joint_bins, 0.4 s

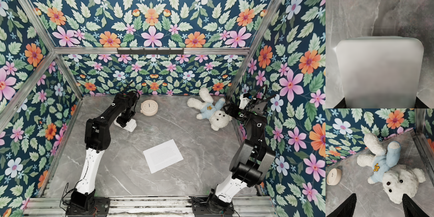R joints -29 100 80 -25 -36 6, 454 -448 208, 77 23 -59, -11 -87 -48, 71. L joints -19 144 131 -77 -12 -81, 470 185 49, 5 21 -98, 89 -45 -5, 62. Camera -99 -50 935, 61 -1 -79, -1 -100 1

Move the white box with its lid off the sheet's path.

128 128 128 128 128 128 198 128 129 123 133 128 128 60
